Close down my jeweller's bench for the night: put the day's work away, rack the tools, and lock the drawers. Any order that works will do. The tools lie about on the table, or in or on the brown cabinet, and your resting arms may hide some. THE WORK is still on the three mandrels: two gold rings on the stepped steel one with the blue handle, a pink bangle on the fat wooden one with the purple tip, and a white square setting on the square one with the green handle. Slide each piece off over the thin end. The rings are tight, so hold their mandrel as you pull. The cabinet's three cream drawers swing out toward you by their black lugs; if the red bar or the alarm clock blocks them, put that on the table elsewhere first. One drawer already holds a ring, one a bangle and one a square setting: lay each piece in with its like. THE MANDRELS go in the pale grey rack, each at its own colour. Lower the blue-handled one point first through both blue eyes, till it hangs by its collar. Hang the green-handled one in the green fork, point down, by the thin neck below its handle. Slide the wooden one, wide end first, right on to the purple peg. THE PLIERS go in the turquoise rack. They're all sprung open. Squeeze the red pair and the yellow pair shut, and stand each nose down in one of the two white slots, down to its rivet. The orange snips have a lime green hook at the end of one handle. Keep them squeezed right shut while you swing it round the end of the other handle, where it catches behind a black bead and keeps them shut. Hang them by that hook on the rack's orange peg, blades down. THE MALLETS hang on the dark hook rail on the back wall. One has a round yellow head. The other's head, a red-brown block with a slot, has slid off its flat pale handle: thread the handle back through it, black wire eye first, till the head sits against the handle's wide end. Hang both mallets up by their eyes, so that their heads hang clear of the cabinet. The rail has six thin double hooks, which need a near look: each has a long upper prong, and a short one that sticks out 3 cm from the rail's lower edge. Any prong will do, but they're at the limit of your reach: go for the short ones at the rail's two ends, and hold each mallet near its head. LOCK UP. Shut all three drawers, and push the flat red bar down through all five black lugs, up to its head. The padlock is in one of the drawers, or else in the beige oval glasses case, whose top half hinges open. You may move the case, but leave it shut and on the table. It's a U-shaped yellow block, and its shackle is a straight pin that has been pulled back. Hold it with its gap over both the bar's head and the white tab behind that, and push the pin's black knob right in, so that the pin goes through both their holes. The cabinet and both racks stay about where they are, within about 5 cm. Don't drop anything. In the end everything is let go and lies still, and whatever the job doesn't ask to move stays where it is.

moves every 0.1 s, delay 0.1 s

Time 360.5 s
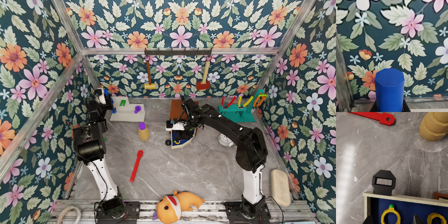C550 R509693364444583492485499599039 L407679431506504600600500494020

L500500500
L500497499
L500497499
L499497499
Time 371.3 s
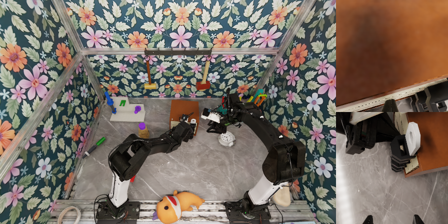C550 R554684371447583515527499596039 L524707385530560575593500463000

L500496502
L500496502
L500496502
L500496502
L500497502
L500497502
L500497502
L500497502
L500497502
R515500504500504500500 L497493489
R529500508500509500500 L495488476
R532500509500510500500 L494489472
R537498510501511500500 L487504465499496503514
R537496511502511500500 L482531460494492508513
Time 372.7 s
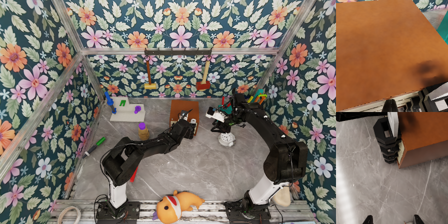C550 R562685374448583519536501593039 L525689385534546582594494465002

R532495509502510500500 L481547461491492511510
R535495510502511500500 L481554461490490513519
R536495510502511500500 L480555464491487514519
R533495509502510500500 L480555467491487515510
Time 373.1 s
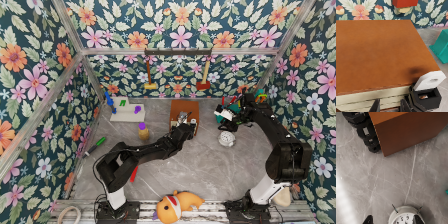C550 R574685377451583526547501588039 L524685380526538589597492475031

R521495506502506500500 L487552469493485515518
R507495503 L493549471495483515518
R501495502 L506547475497481514517
R500495502 L514549479498482515508
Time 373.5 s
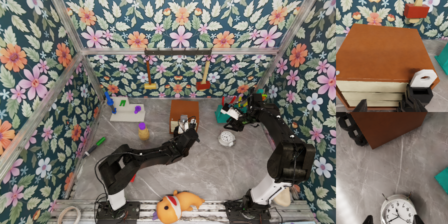C550 R580685378453583529553500585039 L527680376513530595599487490051

R500495502 L508555482495485518500
R499495502 L502559483494488520500
R500495502 L499558485493491521500
R500495502 L501557486492493521500
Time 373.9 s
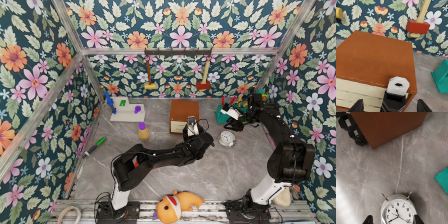C550 R580685378453583529553500585039 L533677375500522598598481504055

R500495502 L503559485491496522500
R500495501 L502561485490497523500
R500496501 L501563484489498524500
R500497501 L501563485489499524500
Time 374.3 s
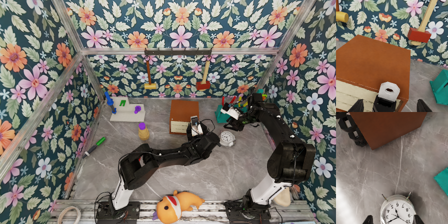C550 R580684378453583529552500585039 L536675376494518598597478510055

R500498500 L502563485489499524500
R500498500 L502563485489500524500
L501564485489501525500
L498564484488502525500
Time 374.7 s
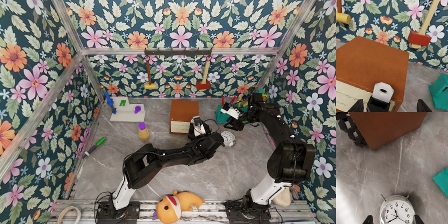C550 R580684379453583529552500585039 L539675376491517598596477513055

L497564485487502525500
L497564485487502524500
L497564485487503525500
L497566485487503525500
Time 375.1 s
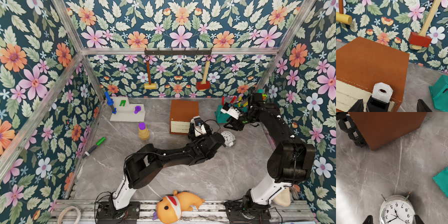C550 R580684379453583529552500585039 L539675375490517598596477514055

L496562486487503524500
L493550489489502521500
L491531494492501516500
L492516497494501511500
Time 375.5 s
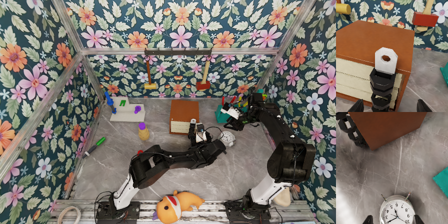C550 R580684379453583529552500585039 L539689372489522597599493513055

L495507498496501507500
L496505499497501505500
L497503499498501504500
L498501500
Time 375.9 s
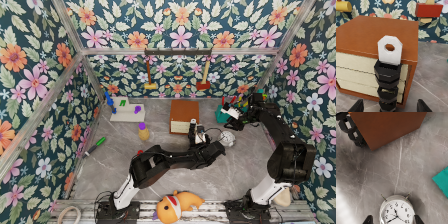C550 R580684379453583530552499585039 L538691372489525596599499512055

L499499500
L499497501
L500497501
L500496501
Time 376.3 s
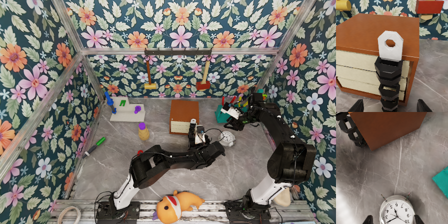C550 R580684379453583530552499585039 L538692371489525596599501512055

L500496500
L500496500
L500496500
L500496500
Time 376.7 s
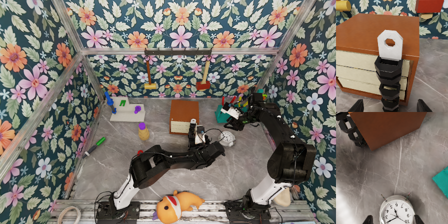C550 R580684379453583530552499585039 L538692371489525596599502511055

L500496500
L498498510
L497500518
L496501522
L496503519
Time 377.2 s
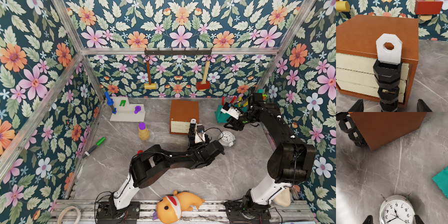C550 R580684379453583530552499585039 L537691375489525596599500511055

L499506516
L501508513
L502510513
L501511514
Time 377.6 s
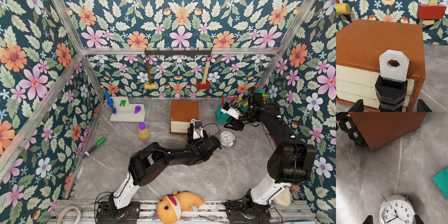C550 R580684379453583530552499585039 L536690379489524596599499511055

L501513513
L502514513
L503514513
L503513511
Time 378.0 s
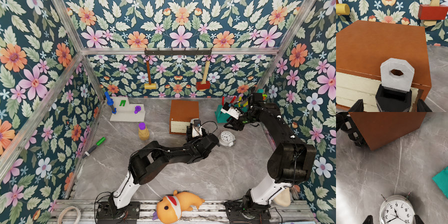C550 R580684379453583530552499585039 L535691381489524596599499511055

L504510509
L505509506
L505508505
L505509505
